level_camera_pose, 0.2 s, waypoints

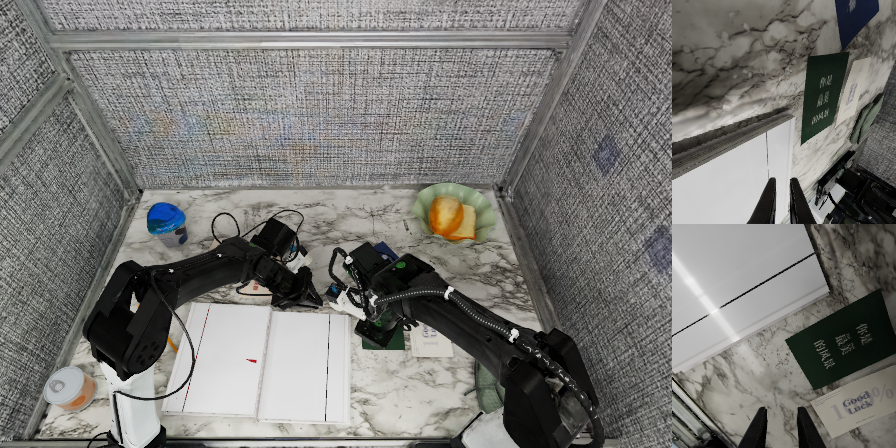R 74 764 342, -11 99 8, 51 -1 86, 22. L -49 808 433, 66 75 -9, 75 -66 1, 10. Camera 888, 0 77 64, 100 0 0
R518691335489599508551499586022 L488702358566575491575434501010

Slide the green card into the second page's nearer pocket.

R524699338498599517513484598027 L508703370563578500578437501006
